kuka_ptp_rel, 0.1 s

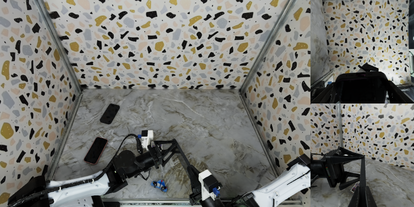R joints 116 53 35 12 90 2, 70 -68 310, 91 42 1, 42 -91 8, 9. L joints -59 61 23 44 6 -89, 165 -14 276, 42 -90 11, -8 8 99, 74. Camera -138 62 889, 65 -1 -76, 0 -100 1

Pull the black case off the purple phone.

R: PTP_REL {A1 -0.12, A2 -0.04, A3 -0.16, A4 0.60, A5 -0.11, A6 -0.53}
R: GRIP(0.0)
L: PTP_REL {A1 -0.04, A2 -0.03, A3 0.04, A4 -0.05, A5 -0.04, A6 0.00}
L: GRIP(64.1)
